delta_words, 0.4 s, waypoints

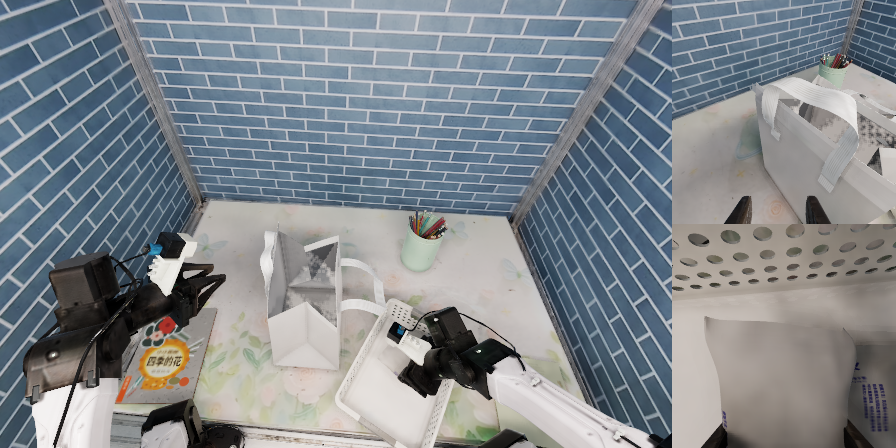R 181 759 252, -38 89 24, 57 3 82, 60. L -219 483 320, 60 35 72, 77 -1 -64, 33. Camera 816, 1 73 68, 100 -1 0

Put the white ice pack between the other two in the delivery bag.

R right 53 up 115 away 13 tipaway 3 cw 22 tipleft 16 close 5 L tipaway 0 open 1
